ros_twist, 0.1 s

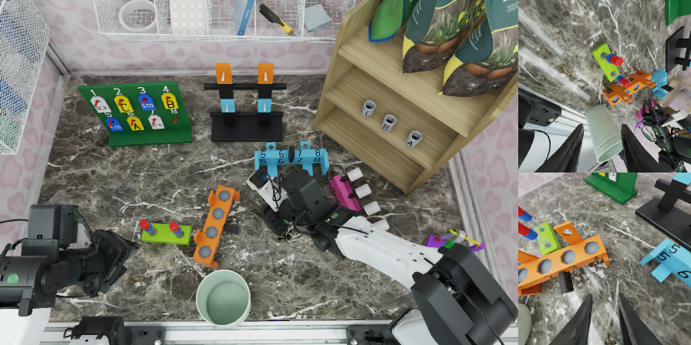R 296 -11 82, 37 62 -69, 79 -60 -11, 33. L 153 250 185, 27 -32 -91, 75 -52 41, 46. Camera 21 -1 896, 40 -1 -91, 0 -100 1

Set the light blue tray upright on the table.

right_twist: {linear: {x: 0.099, y: -0.085, z: 0.075}, angular: {x: -0.28, y: 0.21, z: -0.77}}
right_gripper: {position: 0.034}
left_twist: {linear: {x: 0.000, y: 0.000, z: 0.000}, angular: {x: 0.00, y: 0.00, z: 0.00}}
left_gripper: {position: 0.046}
